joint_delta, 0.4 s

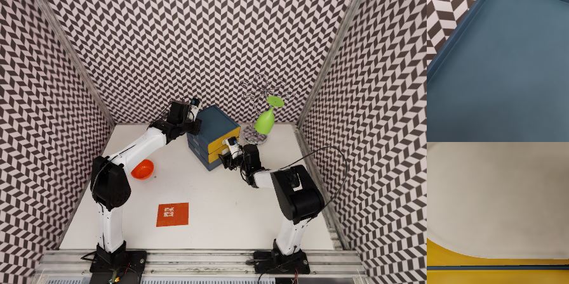R joints 17 104 45 37 -20 -7, 440 -111 117, 73 58 -36, 62 -79 -1, 70. L joints -29 118 108 -24 -1 0, 523 21 235, 73 -39 -57, -47 -88 0, 5. Camera -118 -63 870, 64 1 -77, 1 -100 -1

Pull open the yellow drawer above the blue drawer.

R488470464503484492430 L500510489470500501499
